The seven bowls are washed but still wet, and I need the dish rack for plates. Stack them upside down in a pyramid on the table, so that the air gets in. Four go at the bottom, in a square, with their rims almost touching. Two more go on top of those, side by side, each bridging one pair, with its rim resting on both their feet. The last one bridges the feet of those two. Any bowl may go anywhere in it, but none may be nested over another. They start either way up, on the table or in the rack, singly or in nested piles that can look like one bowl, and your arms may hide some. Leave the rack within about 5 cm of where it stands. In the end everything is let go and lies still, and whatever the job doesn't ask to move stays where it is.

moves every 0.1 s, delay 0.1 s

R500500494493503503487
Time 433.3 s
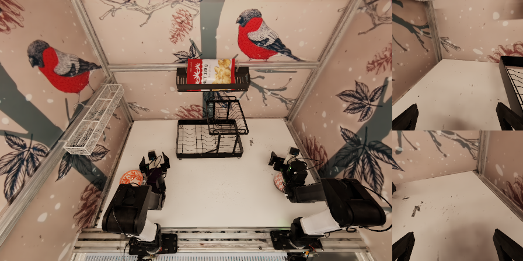C549 R612687375516525596598509482091 L441678366466508594594504534092

R501501487486505506487
R503499482481508508493
R503502480477510510500
R503516476471511511500
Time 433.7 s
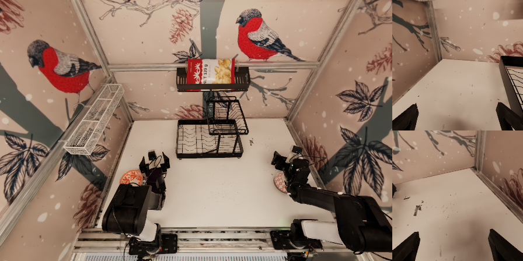C549 R612682373518532593597512478079 L441678366466508594594504534092

R504525471468512511500
R505525468467512511500
R505520467468512510500
R504514467470512510500
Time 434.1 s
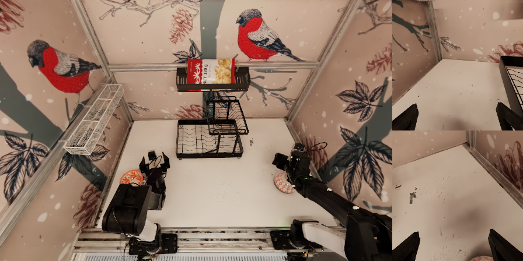C549 R613684368521559578592515465079 L441678366466508594594504534092

R504511466471512510500
R504511465471512510500
R503511465471512510500
R502512464471512510500
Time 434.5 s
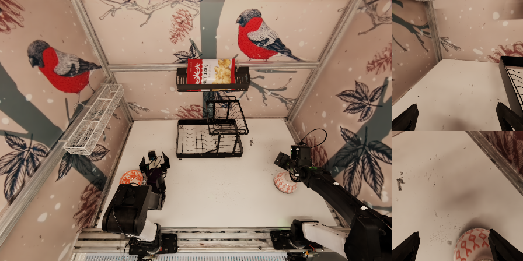C549 R613684363521575562588513454079 L441678366466508594594504534092

R502510464471512511500
R502508465473511510500
R501506468476510510500
R499504470479508508500
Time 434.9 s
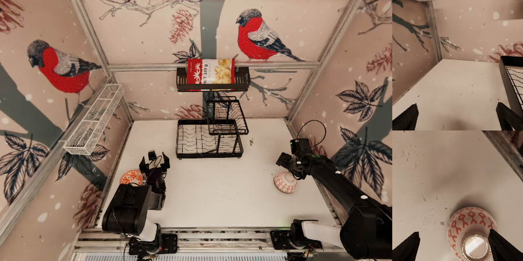C549 R614686357519590540582508443079 L441678366466508594594504534092

R499503476484506506500
R499502479486505505500
R500501481487505505500
R501500482486506505500
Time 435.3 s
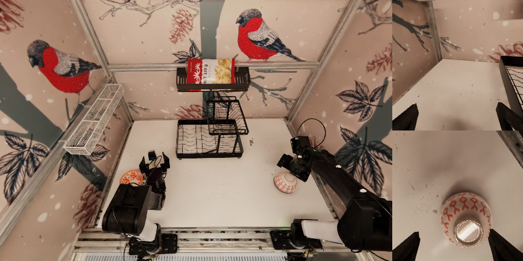C549 R614687352515595526578504438079 L441678366466508594594504534092

R501499482486506506500
R500499484488505505500
R500499486491503503500
R499499489494502502500
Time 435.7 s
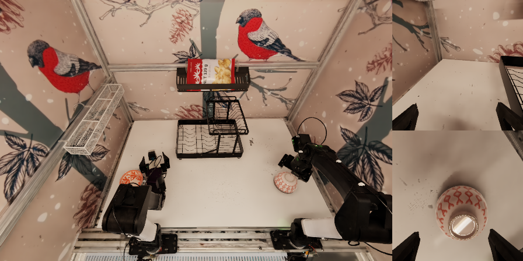C549 R615688350512598517576502435079 L441678366466508594594504534092

R500498491496502501500
R500498493496502501500
R500498493497502501500
R501498495497502500500
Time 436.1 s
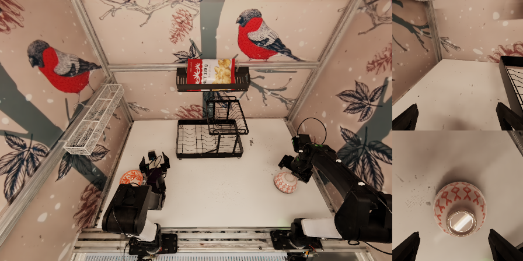C549 R615688349511598514575501434079 L441678366466508594594504534092

R501499496
R501499498
hold
hold
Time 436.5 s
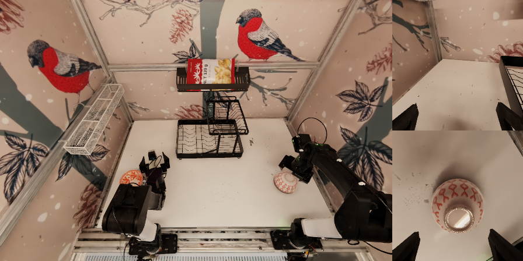C549 R615687348511599512574500433079 L441678366466508594594504534092

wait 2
R502507501
R504512501
R504517501
R504519499
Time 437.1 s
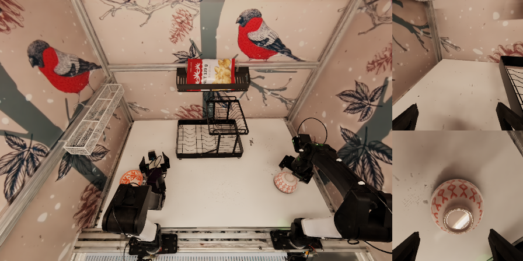C549 R615688348511599512574500432079 L441678366466508594594504534092

R503517499
R502515500
R502514500
R502515499
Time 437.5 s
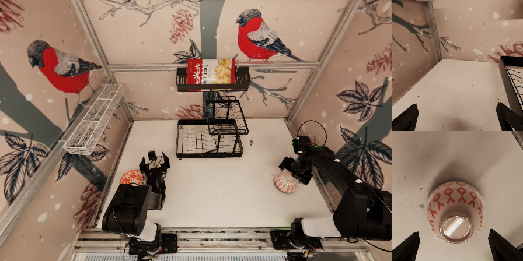C549 R616692348511599511573500432079 L441678366466508594594504534092

R502515498
R502513498
R500510498
R500508499
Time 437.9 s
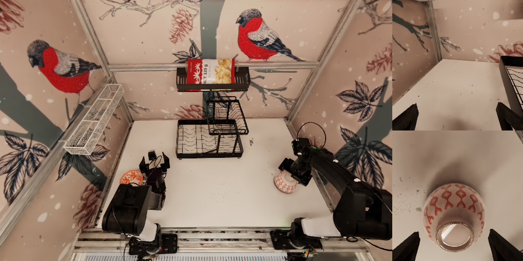C549 R617694348511599511573500431079 L441678366466508594594504534092

R500507498
R499507497
R499507497
R499505497
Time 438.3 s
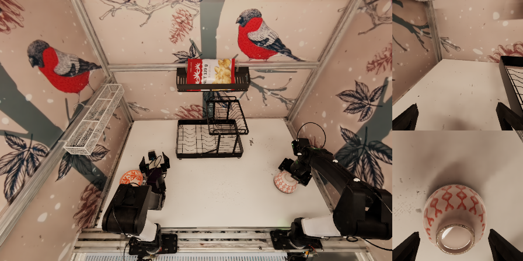C549 R617695348511599512573500432079 L441678366466508594594504534092

R500503499
hold
hold
hold
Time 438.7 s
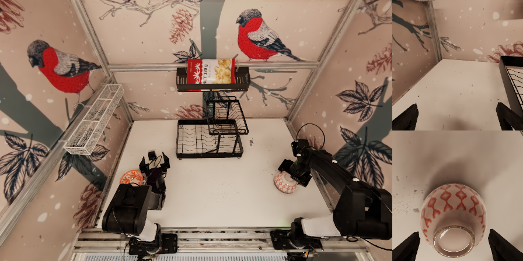C549 R617696348511599512574499433079 L441678366466508594594504534092

hold
R500500499500500500460
R500500499500500500460
R500500500500500500460
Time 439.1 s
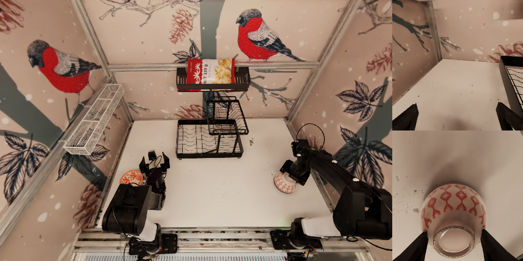C549 R617695348511599512574500433047 L441678366466508594594504534092

R499499499500500500460
R499499499500500500460
R499499498499500500460
R499489498 L500492497492500500460
